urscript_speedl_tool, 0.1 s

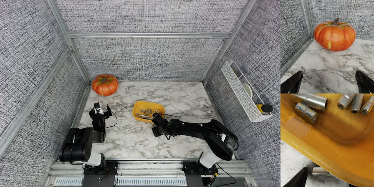R 135 857 351, -15 93 34, 91 -1 40, 65. L -284 748 475, -23 18 96, 97 0 24, 92. Camera 872, 0 78 63, 100 0 0

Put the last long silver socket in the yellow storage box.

speedl(in_tool([0.000, 0.000, 0.000, 0.00, 0.00, 0.00]), a=5) # right
rq_move(85) # right
speedl(in_tool([0.000, 0.000, 0.000, 0.00, 0.00, 0.00]), a=5) # left
rq_move(0) # left
